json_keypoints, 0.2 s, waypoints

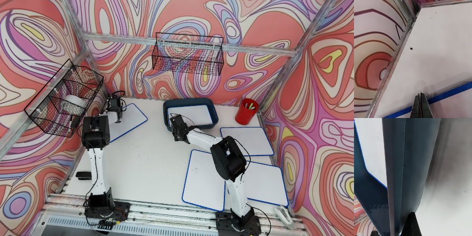R 449 23 56, 61 23 -76, -71 -25 -65, 0. L 580 479 19, 57 55 -61, 38 -83 -40, 0. Camera -116 -9 881, 63 3 -78, 8 -100 3
{"right": {"points": [375.9, -5.2, 146.6, 456.5, 25.2, 62.5, 442.3, 20.2, 49.4]}, "left": {"points": [511.9, 412.7, 93.1, 583.6, 470.5, 15.5, 575.9, 487.2, 23.5]}}

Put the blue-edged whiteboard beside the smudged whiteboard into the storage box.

{"right": {"points": [364.1, -10.0, 150.1, 445.4, 16.2, 65.3, 431.1, 11.2, 52.3]}, "left": {"points": [507.0, 403.5, 90.0, 577.2, 456.8, 7.9, 570.3, 473.9, 15.6]}}
